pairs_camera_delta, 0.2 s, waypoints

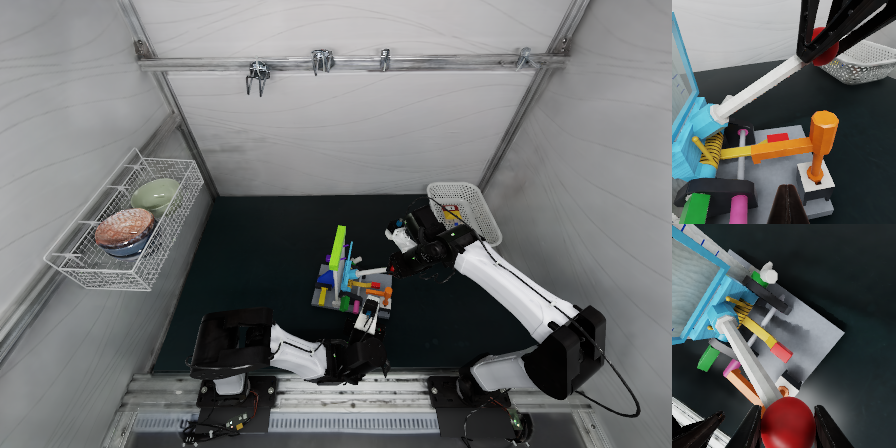R 167 125 773, -35 38 85, 88 -19 44, 31. L 99 233 764, 35 -55 75, 93 28 -23, 0. Camera 862, -1 -65 -76

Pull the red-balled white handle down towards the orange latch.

R: position x=+12 y=+15 z=+14 rotation rx=+2.2 ry=-8.6 rz=+5.2 grip=-6 | L: position x=+0 y=+0 z=+0 rotation rx=+0.0 ry=+0.1 rz=+0.0
